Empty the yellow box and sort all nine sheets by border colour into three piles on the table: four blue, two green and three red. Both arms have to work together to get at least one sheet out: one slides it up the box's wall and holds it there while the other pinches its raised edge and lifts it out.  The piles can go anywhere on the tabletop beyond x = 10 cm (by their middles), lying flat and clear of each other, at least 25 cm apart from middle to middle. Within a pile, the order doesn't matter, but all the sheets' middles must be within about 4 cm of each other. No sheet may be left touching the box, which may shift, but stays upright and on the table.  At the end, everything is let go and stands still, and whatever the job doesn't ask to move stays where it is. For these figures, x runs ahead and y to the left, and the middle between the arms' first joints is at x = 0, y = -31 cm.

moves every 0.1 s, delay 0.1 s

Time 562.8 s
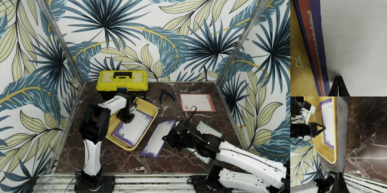C552 R524681326438569537559572464001 L471717366497600496586500449000

R518529492495500492499 L514502496499501495500
R524536488493499487499 L515502495499501494500
R530548484490499482499 L516503494498501494500
R535558481488499478499 L517503493497501493500
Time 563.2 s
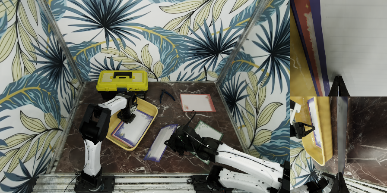C552 R528691323442575534563567461001 L472717366498600496586500449000

R534558483488499479499 L518504492497501493500
R530552485490499481499 L518504491496501493500
R521532492494499488526 L517505490496501493500
R512516496497499493526 L516505490496500493500
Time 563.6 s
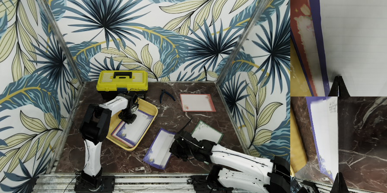C552 R537707318457587524574549454004 L475717365501600496586497449000

R506504500499499496538 L516506489495500494500
R505501500500499497521 L516506488495500494500
R506490499499500497510 L516506488495501494500
R507479498499500497500 L515507488494501494500
